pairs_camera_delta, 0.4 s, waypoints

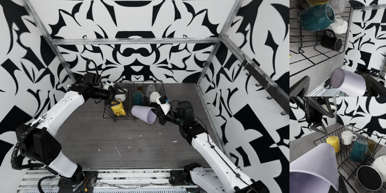R 49 74 649, -78 -24 58, 59 -59 55, 5. L -140 8 700, 80 17 57, 53 -64 -55, 92. Camera 802, 1 -62 -78

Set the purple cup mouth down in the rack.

R: position x=-53 y=-47 z=-24 rotation rx=+26.4 ry=-20.6 rz=-5.5 grip=-5 | L: position x=-17 y=+25 z=-85 rotation rx=-29.1 ry=+11.1 rz=-15.5 grip=-1
